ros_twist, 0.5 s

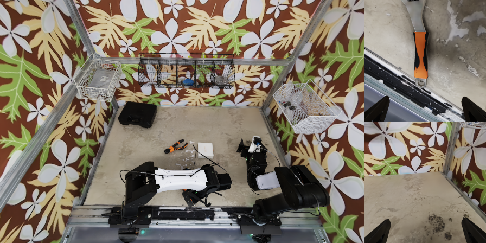R 345 -325 130, 96 -24 -14, -24 -97 5, 95. L 80 -5 84, 3 15 -99, 55 -83 -11, 95. Camera -116 60 885, 63 0 -78, 1 -100 0

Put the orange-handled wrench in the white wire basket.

right_twist: {linear: {x: 0.000, y: 0.000, z: 0.000}, angular: {x: 0.00, y: 0.00, z: 0.00}}
right_gripper: {position: 0.095}
left_twist: {linear: {x: -0.002, y: -0.002, z: -0.002}, angular: {x: 0.01, y: 0.01, z: 0.00}}
left_gripper: {position: 0.095}
